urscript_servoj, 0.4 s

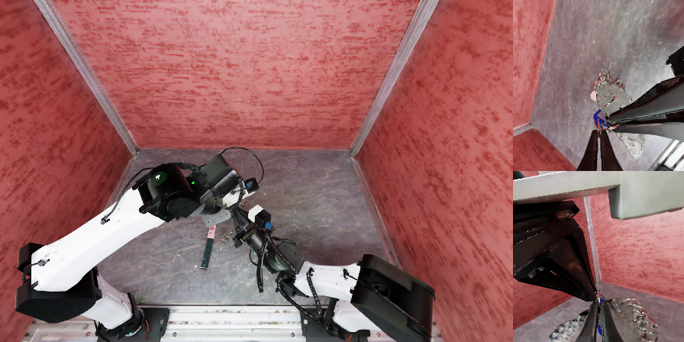R joints 59 82 23 78 16 5, 238 -1 279, 71 63 31, 69 -71 -14, 2. L joints -56 96 112 -81 -18 17, 246 27 295, 49 -16 -86, -83 -39 -40, 2. Camera -53 -61 798, 64 -1 -77, 0 -100 1
servoj([1.0324, 1.4338, 0.3976, 1.3667, 0.2863, 0.0794]) # right
rq_move(249) # right
servoj([-0.9802, 1.6802, 1.9616, -1.4061, -0.3188, 0.2923]) # left
rq_move(250) # left

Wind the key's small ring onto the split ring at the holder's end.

servoj([1.0377, 1.4374, 0.4026, 1.3568, 0.3063, 0.0768]) # right
rq_move(255) # right
servoj([-0.9754, 1.6689, 1.9539, -1.4183, -0.2990, 0.3042]) # left
rq_move(255) # left
